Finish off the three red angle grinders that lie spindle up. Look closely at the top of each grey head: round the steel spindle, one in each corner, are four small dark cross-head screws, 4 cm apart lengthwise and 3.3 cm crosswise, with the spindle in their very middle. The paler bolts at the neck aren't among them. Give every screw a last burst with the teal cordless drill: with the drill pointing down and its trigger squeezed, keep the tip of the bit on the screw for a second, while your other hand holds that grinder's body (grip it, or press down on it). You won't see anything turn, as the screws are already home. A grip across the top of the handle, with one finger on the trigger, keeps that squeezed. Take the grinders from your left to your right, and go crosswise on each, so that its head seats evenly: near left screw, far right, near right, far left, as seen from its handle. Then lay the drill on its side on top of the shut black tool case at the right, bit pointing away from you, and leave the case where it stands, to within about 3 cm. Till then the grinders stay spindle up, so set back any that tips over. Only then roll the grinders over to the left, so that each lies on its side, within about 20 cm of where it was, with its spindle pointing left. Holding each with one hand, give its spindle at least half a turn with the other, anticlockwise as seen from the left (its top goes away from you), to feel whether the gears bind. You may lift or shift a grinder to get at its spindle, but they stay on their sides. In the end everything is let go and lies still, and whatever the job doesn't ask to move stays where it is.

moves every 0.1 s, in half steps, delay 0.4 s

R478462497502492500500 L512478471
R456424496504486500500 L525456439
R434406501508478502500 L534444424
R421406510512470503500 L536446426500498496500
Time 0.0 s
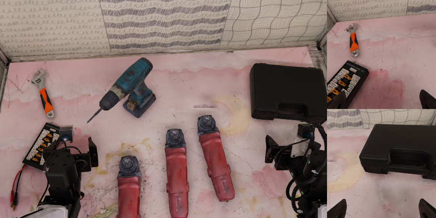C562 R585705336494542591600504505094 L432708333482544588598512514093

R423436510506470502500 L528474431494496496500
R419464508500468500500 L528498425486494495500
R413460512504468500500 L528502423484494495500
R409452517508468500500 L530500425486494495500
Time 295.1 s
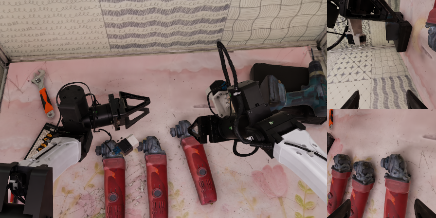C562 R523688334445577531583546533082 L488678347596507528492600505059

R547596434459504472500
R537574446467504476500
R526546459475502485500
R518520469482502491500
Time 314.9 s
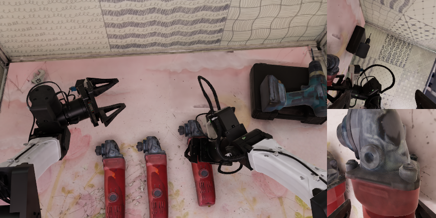C562 R524716326457588519590542506082 L469675355589504546486407535081

R585556438462510462500 L500506500
R583578440458512462500 L500506500
R575608442454512460500 L500506500
R569626447452512457500 L500506500
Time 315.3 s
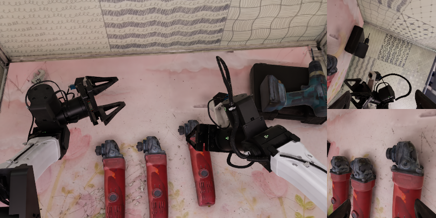C562 R523691329447578533585551516082 L469674355589504546486407534081

R563636451452512457500 L500504500
R561638453452512457500 L500506500
R560638455454514458500 L500506500
R560636457454514458500 L500504500
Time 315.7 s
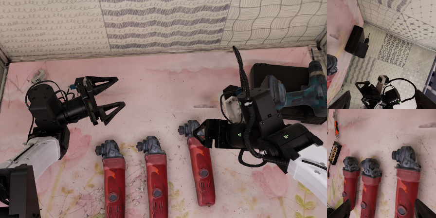C562 R526681327445576535583553518082 L469674355589504546486407534081

R558634459456514460500 L500504500
R554624463460512462500 L500504500
R546602464466510468500 L500504500
R536568472475508477500 L500504500
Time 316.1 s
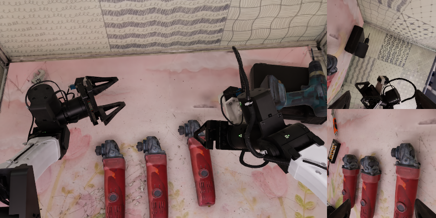C562 R526682326446577533584552517082 L469674355589504546487407534081

R525536479485506485500 L500504500
R515514487492504494500 L500504500
R506506492
R500502496
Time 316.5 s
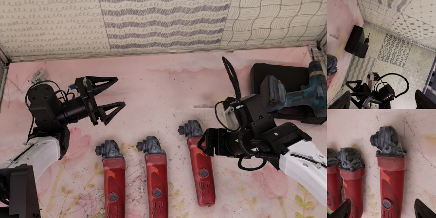C562 R531695323457587524590543508082 L469674355589504546486407534081

hold
R496498502
R496498502
R496498502
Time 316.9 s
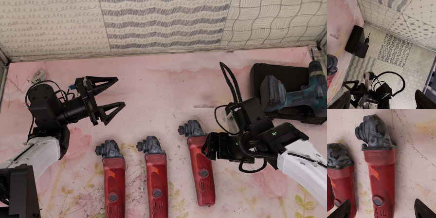C562 R534698321462590520592538504082 L469674355589504546486407534081

R498498502
hold
hold
hold
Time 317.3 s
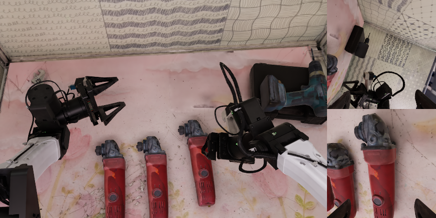C562 R534698321462590520592538503082 L469674355589504546486407534081

hold
hold
hold
hold
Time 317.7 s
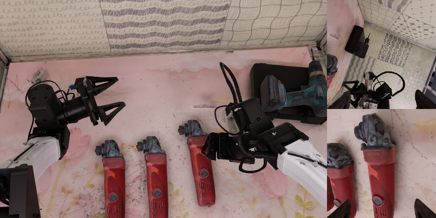C562 R534698321462590520592538503082 L469674355589504546486407534081

hold
hold
hold
hold
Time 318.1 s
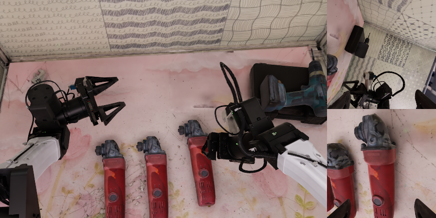C562 R534698321462590520592538503082 L469674355589504546486407534081

done
